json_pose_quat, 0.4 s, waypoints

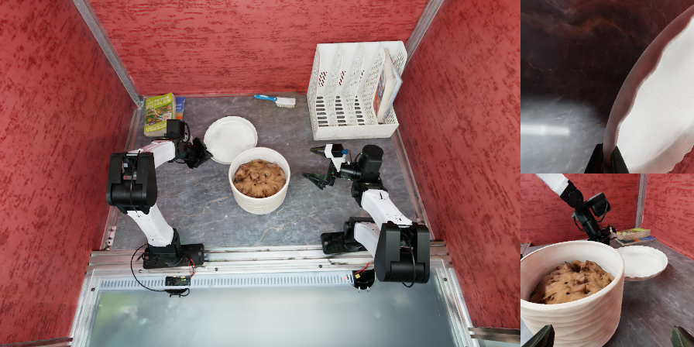R 227 -173 192, 40 91 -9, 92 -40 1, 89. L 369 181 53, 31 -53 -79, 44 -65 62, 3. Camera -198 18 957, 46 -3 -89, -8 -100 -1
{"right": {"position": [0.227, -0.173, 0.192], "rotation": [0.366, -0.618, -0.406, -0.565], "gripper": 0.089}, "left": {"position": [0.369, 0.181, 0.053], "rotation": [0.317, 0.906, 0.271, 0.075], "gripper": 0.003}}

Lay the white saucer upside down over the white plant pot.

{"right": {"position": [0.227, -0.173, 0.193]}, "left": {"position": [0.372, 0.183, 0.069], "rotation": [0.326, 0.904, 0.262, 0.086], "gripper": 0.000}}
